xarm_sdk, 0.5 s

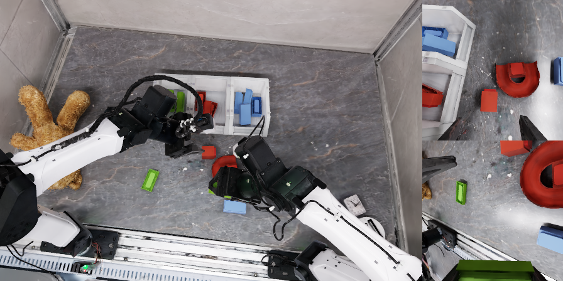R 160 -62 145, 8 57 -82, 0 -82 -57, 62. L 282 16 137, 15 -67 -72, -98 -18 -4, 55. Camera -28 -41 878, 39 3 -92, 11 -99 2
right.set_servo_cartesian([159.8, -62.4, 144.8, -145.3, -4.1, -2.5])
right.set_gripper_position(566)
left.set_servo_cartesian([282.5, 16.0, 137.3, -177.0, -43.6, -81.9])
left.set_gripper_position(502)

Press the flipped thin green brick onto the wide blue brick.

right.set_servo_cartesian([146.2, -109.5, 58.7, -180.5, 0.0, -0.9])
right.set_gripper_position(456)
left.set_servo_cartesian([293.9, 17.7, 65.6, -180.1, -11.7, -82.7])
